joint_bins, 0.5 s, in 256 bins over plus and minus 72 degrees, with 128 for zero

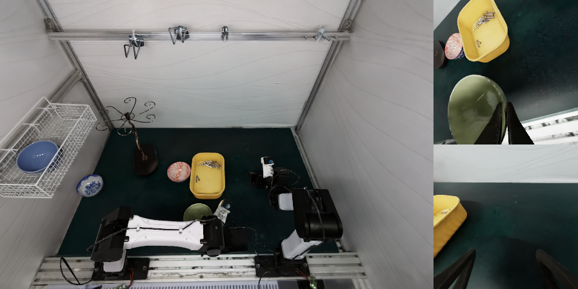R joints -2 92 25 38 -19 -1, 388 -267 65, 84 29 -45, 26 -96 -13, 94. L joints -86 108 86 -68 -37 -56, 126 -35 123, 61 4 -79, -39 -86 -34, 6. Camera -136 -46 883, 65 -2 -76, -2 -100 1

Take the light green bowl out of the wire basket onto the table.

128 128 128 128 128 128 255 128 133 116 145 129 128 0
